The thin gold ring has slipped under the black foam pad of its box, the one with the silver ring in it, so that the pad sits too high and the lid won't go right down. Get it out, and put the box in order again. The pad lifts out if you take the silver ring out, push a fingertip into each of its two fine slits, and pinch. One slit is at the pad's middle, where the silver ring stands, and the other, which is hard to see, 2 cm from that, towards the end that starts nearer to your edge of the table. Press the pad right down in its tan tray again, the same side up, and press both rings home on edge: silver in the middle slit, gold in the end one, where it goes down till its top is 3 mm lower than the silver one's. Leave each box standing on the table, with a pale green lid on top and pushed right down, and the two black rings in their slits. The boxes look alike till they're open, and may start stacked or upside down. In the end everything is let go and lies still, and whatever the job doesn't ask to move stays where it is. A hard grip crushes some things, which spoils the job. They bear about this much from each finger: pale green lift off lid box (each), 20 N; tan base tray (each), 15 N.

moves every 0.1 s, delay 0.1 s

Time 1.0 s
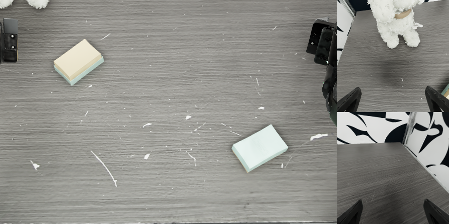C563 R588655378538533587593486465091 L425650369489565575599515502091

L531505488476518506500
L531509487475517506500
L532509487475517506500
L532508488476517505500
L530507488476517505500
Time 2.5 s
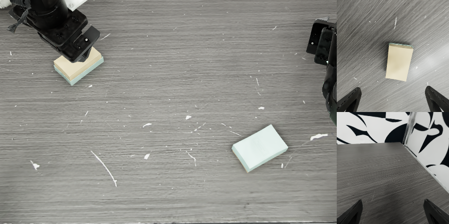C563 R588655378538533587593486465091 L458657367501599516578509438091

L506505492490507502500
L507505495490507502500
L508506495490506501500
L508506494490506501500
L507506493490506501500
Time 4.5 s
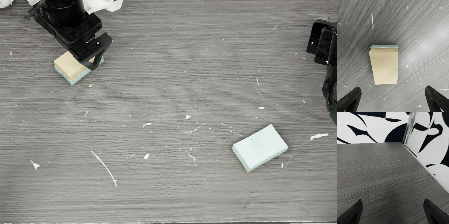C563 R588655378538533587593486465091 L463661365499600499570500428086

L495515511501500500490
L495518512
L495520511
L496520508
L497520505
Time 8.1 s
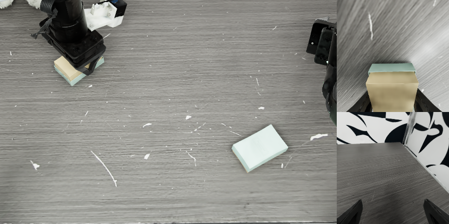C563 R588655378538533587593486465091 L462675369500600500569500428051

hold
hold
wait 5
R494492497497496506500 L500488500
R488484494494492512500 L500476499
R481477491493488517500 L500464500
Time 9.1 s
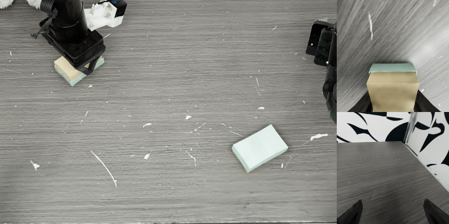C563 R587655377535535587594487467091 L461675368499600499569500428050

R477478490491487521500 L501454502
R475492486487486521500 L506451501505503492500
R472502481483485522500 L509452496508505485500
R471505479482485522500 L514454491510508479500
R469501479484485523500 L518460488511509476500
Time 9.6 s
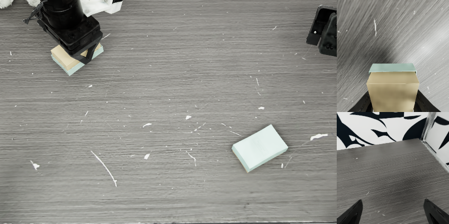C563 R579644374511546588598507484091 L462664368506600500568497426050

R468498479485485523500 L523465489512511475500
R467496479486485523500 L527468491513511473500
R467495479487485523500 L530468492514511472500
R467493479487485523500 L531467493515511472500
R466492479488485523500 L533467493516512471500
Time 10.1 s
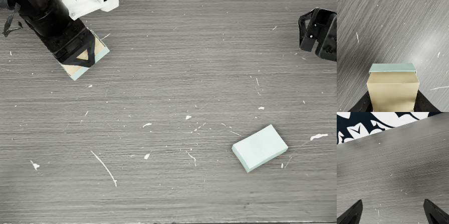C563 R568643367483559579595530498091 L467656360533594507558486419050

R465490479488485524500 L534466493516512471500
R465489479489485524500 L534467492516512470500
R465488479489485524500 L534466492516511470500
R465486480490485524500 L534466492517511470500
R465486481490485524500 L534465492517512470500
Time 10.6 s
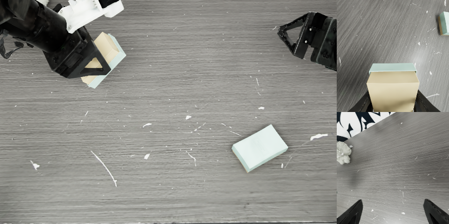C563 R557642360454561565584554508091 L477652354560579511543480412050

R465486482490485524500 L535464492518512469500
R465487482489485524500 L536463492518512469500
R464487482489485523500 L536463491517512469500
R464486483490485524500 L537461491517512469500
R463485484491484524500 L537460490518512468500
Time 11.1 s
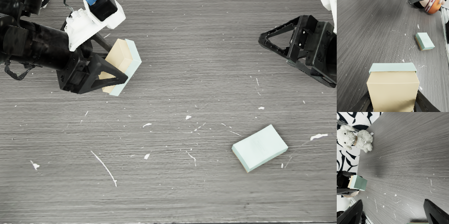C563 R545641354430554548565575511091 L486649349582556512528480406050

R463485484491484524500 L536459489518512468500
R463488482491483524500 L536457490519512468500
R463489481490484524500 L536457491519512468500
R464489482490484524500 L535460492519512468500
R465486484491484524500 L534460491519512468500
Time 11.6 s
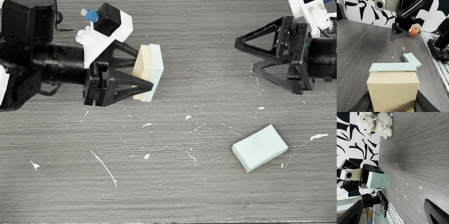C563 R534639349413539530544589510091 L496645344595529508513485402050

R476485489495488518500 L524459494518509475500
R478484490496489517500 L516459494516507481500
R479483491497489516500 L508463494513505486500
R478488490496489515500 L504470495510503491500
R485489492498492511500 L503480495507503494500
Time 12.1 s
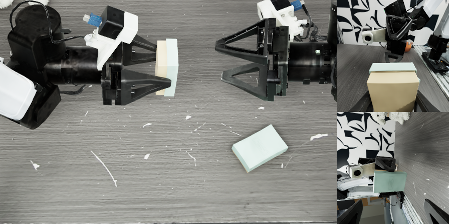C563 R523638345403520513521598504091 L504639344600505503503494400050

R488487494500493510500 L503486496505502496500
R490486495500494510500 L503487496504502497507
R489491494499493509500 L502490497503501497500
R489493493498493508500 L501492498502501498500
R490492493499494508500 L500494499
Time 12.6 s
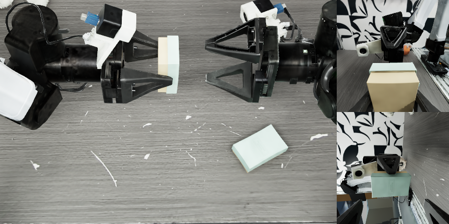C563 R518636344401509506510600501091 L505636343600502501501497400050

R490492493499494508500 L500497500
R492493494499495506500 L500498500
R495493494500496504500
R498492495501497503500
R499495496501498502500
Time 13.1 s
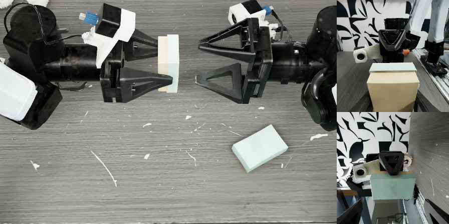C563 R515635343400503501503600499091 L505635342600501500500498400050

R499498497
R499500497
R499501498
R499501498
hold
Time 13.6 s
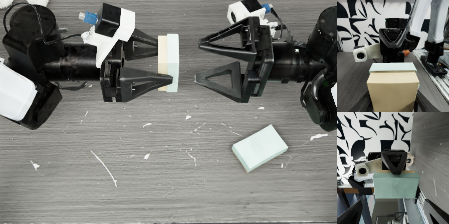C563 R515634343400501500501600500091 L505635342600501500500499400050

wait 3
R498502501
R495503501498500500500
R492504502497501500500
R491502503497501501500
R489499505
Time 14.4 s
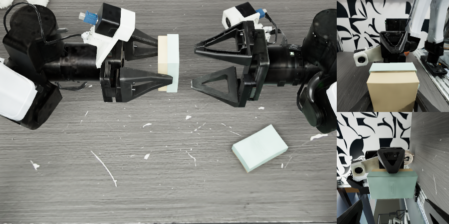C563 R513636341400502497502600496091 L505635342600501500500498400050

R487497507
R487494508502503501500
R491493509502503501500
R492494510502504501500
R492496509501503501500
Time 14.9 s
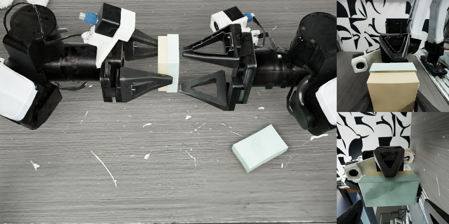C563 R509636340400501496502600494091 L505635342600501500500498400050

R490496509501503501500
R490496509501503501500
R492495509502503501500
R494495509502503501500
R497495509502503501500
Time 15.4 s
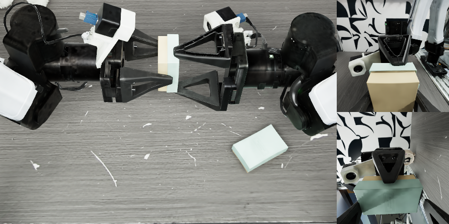C563 R506637340400501497501600494091 L505635342600501500500498400050

R498495508502503501500
R498495508502503501500
R498495507502502501500
R498496506
R499497504
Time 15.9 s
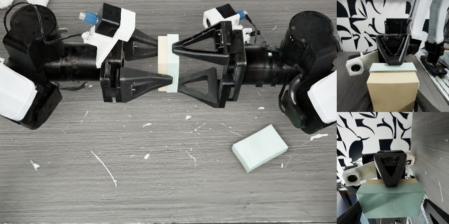C563 R505636342400501499501600495091 L505635342600501500500498400050

hold
hold
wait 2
R500500500500500500495
R500500500500500500495
R500500500500500499494
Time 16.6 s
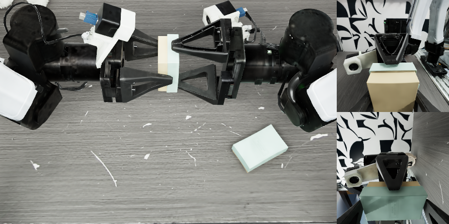C563 R505635343400500499500600496088 L505635342600501500500498400050

R500500500500500500494
R500500500500500500494
R500500500500500500494
hold
hold
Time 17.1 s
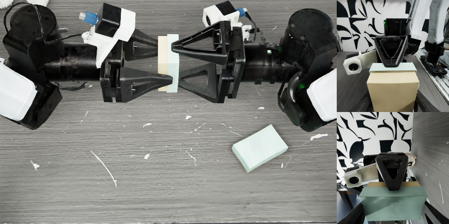C563 R505635343400501499501600496079 L505635342600501500500498400050

hold
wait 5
L500500500501500500530
L500500500501500500530
L500500500500500500518
hold
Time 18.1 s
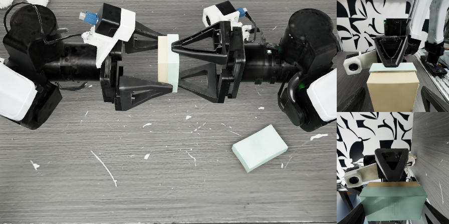C563 R505635343400501499501600496079 L505635342600501500500498400079

hold
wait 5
R505500499 L485500500501500500511
R510500500 L470500500500500500511
R515500499 L457500499500500500506
R512505500499498492500 L469504492498494502500
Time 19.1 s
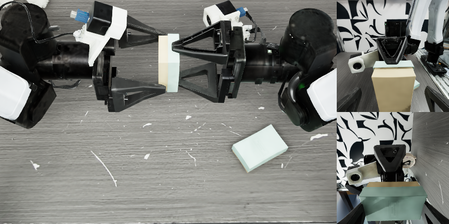C563 R505635343400501500501600496079 L502634343600500501501499400090

R507510499497496485500 L488507484496490503500
R502511499497494479500 L502512480494485504500
R500516501496494476500 L504519487493480505500
R501528498492494473500 L502526496491475506500
R503537494489494471500 L500528501491473507500
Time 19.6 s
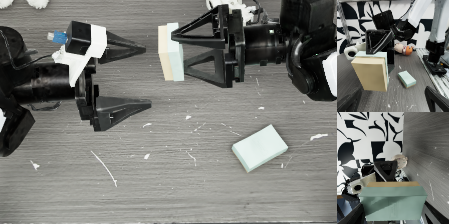C563 R507634347401514498514599498079 L496633336599501511511500401090

R504536491488494471500 L498527503492472507500
R505535489489493471500 L497527504493471507500
R506536489489493471500 L495528505493470507500
R507535489489493471500 L494529506492470507500
R507531489489494471500 L493528509492469507500
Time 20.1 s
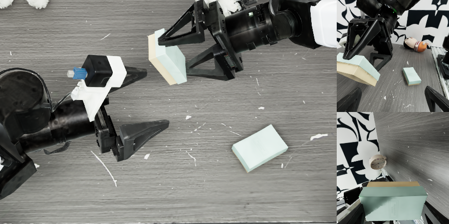C563 R505643350413548491548587492079 L500641330592510538538495408090

R507528490490494471500 L492527510492468507500
R508526490490494471500 L490528510493468507500
R509526490490494472500 L488531510492467507500
R511526489490495471500 L487533512492467507500
R511525488489495471500 L488529513493467506500
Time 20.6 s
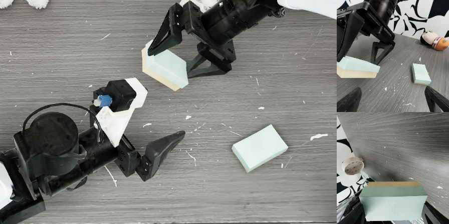C563 R504651352433572483574567492079 L502649328577519560562494422090

R511523488490495471500 L491523516495467505500
R512522489490495471500 L493521515495468505500
R514522488489495471500 L492523515495468505500
R516522487489496471500 L490527514494469506500
R517521486488496470500 L489529514494469508500
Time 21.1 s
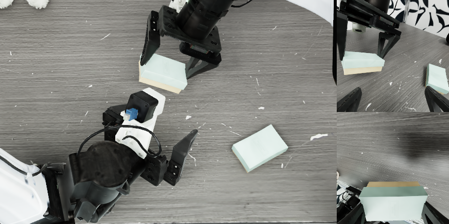C563 R502658354459588476591541494079 L505654330555526580583493445090

R517520485488496469500 L489530513494470509500
R517517485488497470500 L489528512495472509500
R519515483489498472500 L486528511496475509500
R522511481489499475500 L483527509497478510500
R521506482490500481500 L482522506498484509500
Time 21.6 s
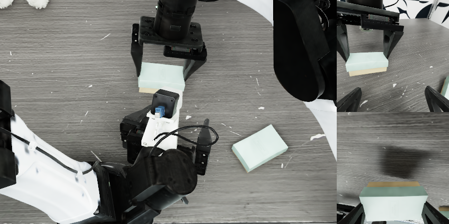C563 R501665355487595470599514499079 L508660334529533590596493471090

R519502483491501486500 L484519505498486509500
R517500484491502489500 L486518505498486508500
R514500485492502492500 L490518506498485508500
R512501486493502493500 L489518506498485509500
R512501486493502493500 L486517504499488509500
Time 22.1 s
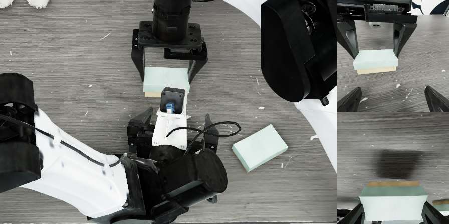C563 R504666354495595468600505500079 L509663336517537592599495484090

R511502487493502494500 L483515502500491509500
R509502489494501495500 L482513501501494508500
R506502493496501497500 L484511501502495508500
R503501496 L487509501502496507500
R501500498 L487509501502496507500
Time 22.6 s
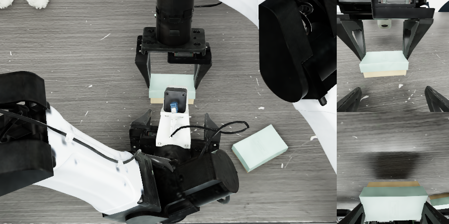C563 R506666351500593463600499498079 L508665336509539592600497492090

L490507501501497506500
L493503501501498503500
L497501500
hold
hold
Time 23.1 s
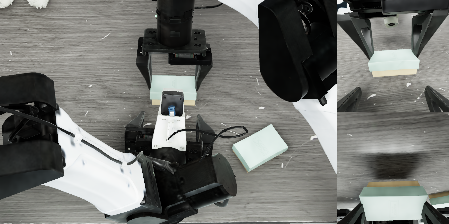C563 R507666350500593462600499498079 L505667336504538592600502494090

hold
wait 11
L502505506500498500500
L504508511500496500500
L505509514500494500500
L504504516500495499500
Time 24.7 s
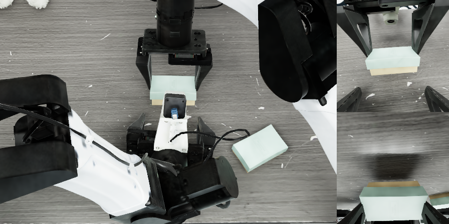C563 R507667351500593462600499498079 L506669337503538592600504495090

L501500515500496499500
L498499514
L500499513
L502499513
L503499513
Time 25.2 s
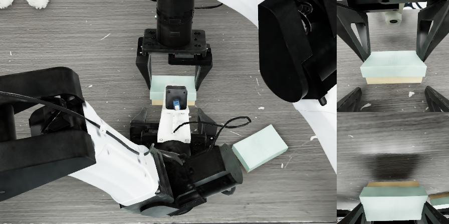C563 R507667351500593462600499498079 L506670342499538593600503500090

L503500511
L504500508
L504500505
L504500503
L503500503
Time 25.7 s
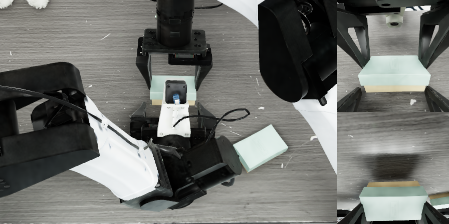C563 R507667351500593462600499498079 L506670344498537593600503501090

L503500503
L503500503
L502500502
L502500501
hold
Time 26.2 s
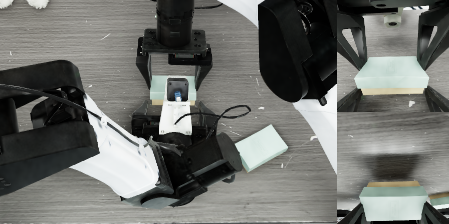C563 R507667351500593462600499498079 L506670344499538592600503500090

hold
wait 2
L499500500501500499495
L499499500501500499495
L499500500500500500495
L498501500500500501495
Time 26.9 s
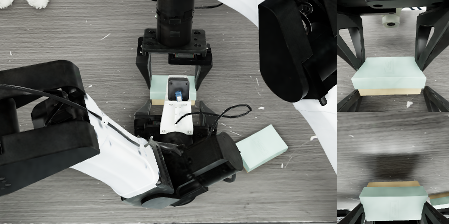C563 R507666351500593462600499498079 L507670345500538592600501499086

L497501499500500501495
L497501499500500501495
L498501499500500501495
L498501499500500501495
L499500499500500501495
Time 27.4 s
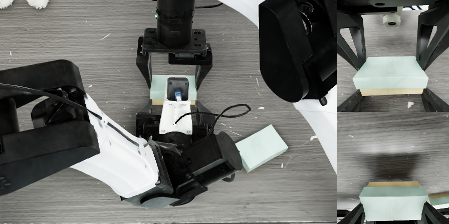C563 R507666351500593463600499498079 L507670345500538592600502500077

hold
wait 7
R499493502
R500486504501500501500
R500478507504500503500 L500503500
R500473508506500504500 L501507500
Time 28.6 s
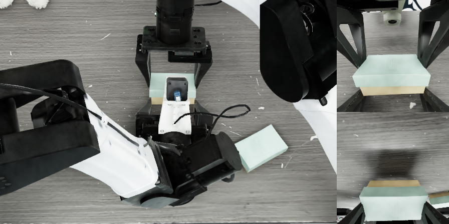C563 R506665351499593464600500498079 L506670345498537593600503500075

R514470509507500502500 L502509500
R526468511507501499500 L503513500
R527478509505501497500 L503510500
R537494506504500494500 L504509500500501497500
R545508500504499492500 L504508500500501496500
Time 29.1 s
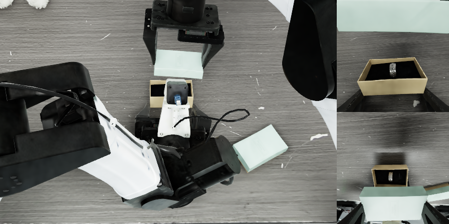C563 R509653355493596471600507496079 L505673345498538593600505500075

R539511500504498493500 L504508500500501497500
R536512507510498496500 L502506500
R534515512515498499500 L503504500
R529516509513498498500 L503502500
R529519513515498499500 L503502500
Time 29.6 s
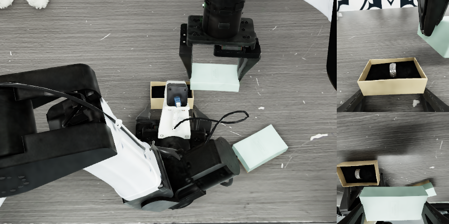C563 R525657349499596473600500495079 L506674345498538593600504500075

R528524516517498499500 L502503500
R526523513514498499500 L502503500
R522522516514498499500 L501503499
R516522519514498499500
R517524515513498498500
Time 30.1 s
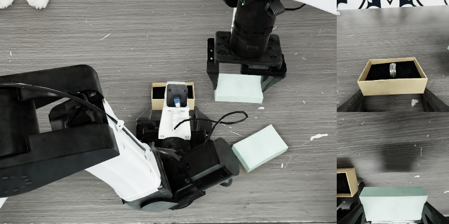C563 R535664348498599484600501495079 L506675345499538593600503500075

R515521515512499498500
R510518516510499499500
R505515517508499499500
R503514515507499498500
R504512512505499498500
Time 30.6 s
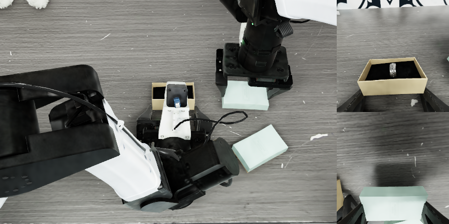C563 R539670349498600491600502495079 L506675345500538593600502499075

R505513509504499497500
R505514508503499497500
R506516508502499496500
R506517507502499496500
R506516506502499496500
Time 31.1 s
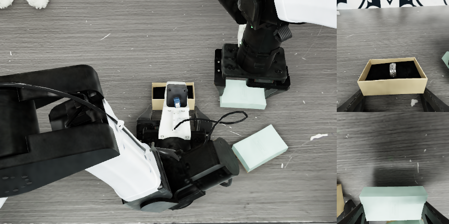C563 R538672351496600494600503495079 L506675345500538593600502499075

R507516505501499496500
R507514505501499496500
R507513505501499495500
R507513505500499495500
R507513505500499495500
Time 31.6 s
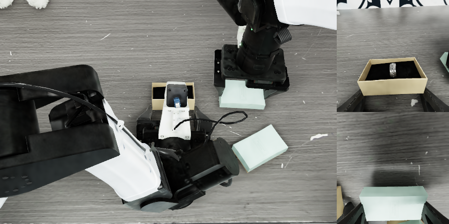C563 R538673351496600495600504496079 L506675345500538593600502499075

R506511504500499496500
R504506504
R502502503
hold
hold
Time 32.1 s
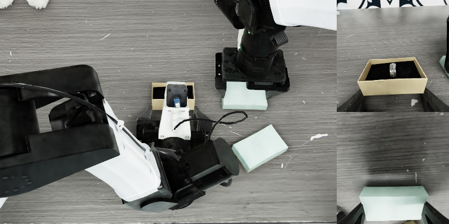C563 R540675352500600495600500497079 L506675345500538593600502499075

hold
hold
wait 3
R500500499499501500511 L500499500500500500511
R500500499500501500511 L500499501500500500511
R500499499500501500507 L500499501500500500507
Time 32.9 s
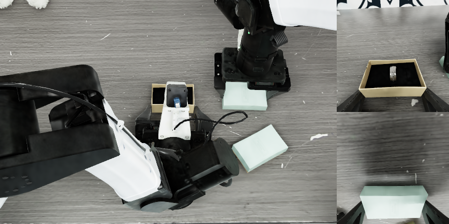C563 R540676352500600496600500497085 L506675345499538593600503499082

hold
hold
hold
R500485499
R500471500
R486465500497500501500 L501497500503500499500
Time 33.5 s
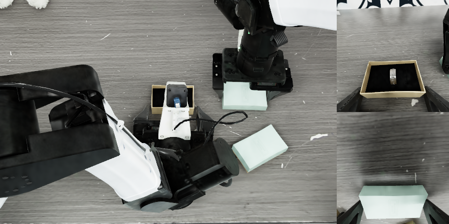C563 R540675352501600494600499497089 L506675345499538593600503499085

R471461502496500502500 L501494501507500499500
R461464500494501502500 L500492502510500499500
R471481492492500500500 L500492503509499500500
R472493486488501499500 L501492502507499500500
R470497485487502498500 L502493502505499500500
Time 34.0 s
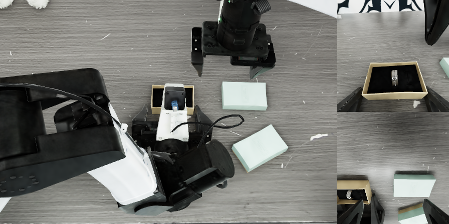C563 R529664355498600493600501498089 L506675345500533594600502499085

R462494490488502499500 L501495501503499500500
R466494490491501500500 L500497500
R473495488491501500500 L500497500
R479497488491502499500 L500498500
R479499491492501499500
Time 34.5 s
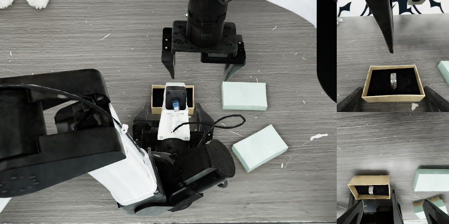C563 R517663354499599484600500497089 L506674345500531595600502499085

R480500491493501499500
R483500490493500499500
R486498491494501500500
R488498492495501500500
R489498492495501500500
